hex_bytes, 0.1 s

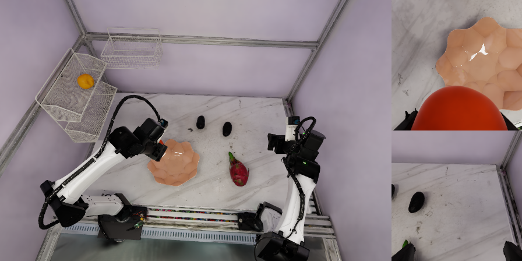R 354 702 450, -2 51 86, 100 0 2, 88. L -162 737 414, 11 89 45, 85 16 -51, 69. Camera 975, 1 83 56, 100 -1 0

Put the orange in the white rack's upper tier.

8008008008008008000A486F6C77BE8A08816A34F2
